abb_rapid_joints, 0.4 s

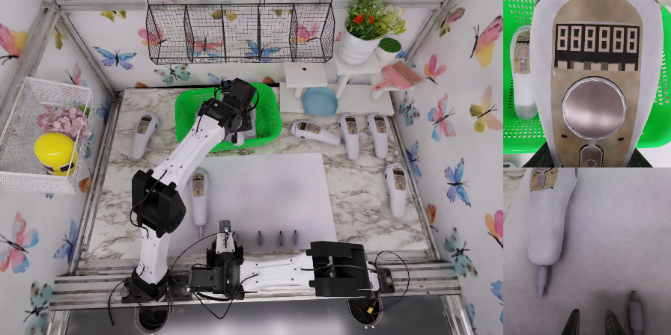R joints 89 119 77 -31 47 80, 127 114 49, 72 19 -67, 10 -98 -17, 20. L joints -31 123 120 -56 -15 -36, 472 64 185, 56 -4 -83, 10 -99 11, 52. Camera -39 40 894, 44 -3 -90, -3 -100 2
T_ROB_R: MoveAbsJ [89.1,118.8,77.0,-31.5,46.6,79.9], vmax, fine, tool0;
T_ROB_R: g_MoveTo 20.2;
T_ROB_L: MoveAbsJ [-31.3,123.0,120.2,-56.4,-14.9,-36.2], vmax, fine, tool0;
T_ROB_L: g_MoveTo 52.1;

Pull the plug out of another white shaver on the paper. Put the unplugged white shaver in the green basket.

T_ROB_R: MoveAbsJ [87.5,126.7,81.0,-10.1,50.6,74.0], vmax, fine, tool0;
T_ROB_R: g_MoveTo 20.7;
T_ROB_L: MoveAbsJ [-28.7,134.8,137.9,-54.1,-14.8,-32.4], vmax, fine, tool0;
T_ROB_L: g_MoveTo 12.0;
